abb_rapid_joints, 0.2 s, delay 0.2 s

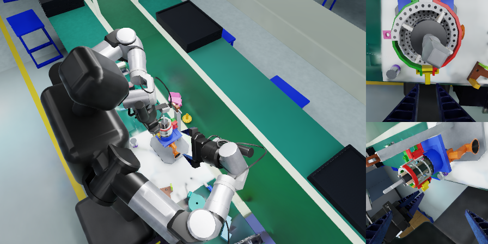R joints -43 -79 39 -102 -136 71 -59, 290 -145 309, -13 79 -60, -31 -61 -73, 103. L joints -97 38 -77 -128 84 86 -29, 218 14 248, 12 1 -99, 7 -100 0, 26. Camera 26 -536 1228, 29 45 -84, 83 -55 0
T_ROB_R: MoveAbsJ [-42.7,-78.9,38.7,-101.6,-135.9,71.5,-59.1], vmax, fine, tool0;
T_ROB_R: g_MoveTo 102.8;
T_ROB_L: MoveAbsJ [-97.1,37.6,-77.2,-128.4,84.1,85.6,-29.3], vmax, fine, tool0;
T_ROB_L: g_MoveTo 25.8;

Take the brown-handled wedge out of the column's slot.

T_ROB_R: MoveAbsJ [-43.7,-80.9,42.6,-99.1,-130.7,70.9,-51.5], vmax, fine, tool0;
T_ROB_R: g_MoveTo 103.4;
T_ROB_L: MoveAbsJ [-99.3,41.5,-71.0,-128.4,91.5,86.5,-29.3], vmax, fine, tool0;
T_ROB_L: g_MoveTo 36.3;
